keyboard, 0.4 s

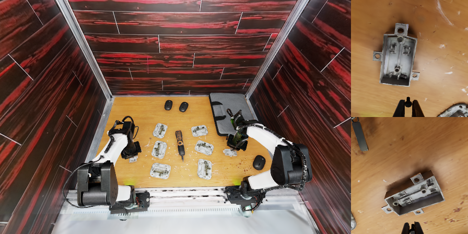R 355 799 361, 0 100 -4, 88 -2 -47, 7. L -229 796 316, -1 100 1, 92 1 39, 6. Camera 862, 1 80 60, 100 -1 0

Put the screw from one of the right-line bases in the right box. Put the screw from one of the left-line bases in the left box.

R> d6 f12 s2 x2 L> a18 w12 q5 x3
